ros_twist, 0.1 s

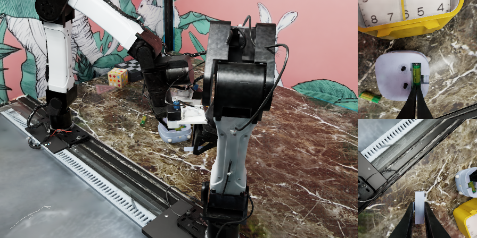R 123 -130 88, -25 36 -90, 67 74 11, 20. L 191 32 49, 21 -10 -97, -46 -89 -1, 3. Camera -406 -567 579, 62 59 -51, 69 -73 0

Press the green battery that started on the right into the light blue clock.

right_twist: {linear: {x: 0.000, y: 0.000, z: 0.000}, angular: {x: 0.00, y: 0.00, z: 0.00}}
right_gripper: {position: 0.018}
left_twist: {linear: {x: 0.004, y: -0.001, z: 0.066}, angular: {x: -0.13, y: -0.10, z: 0.01}}
left_gripper: {position: 0.002}
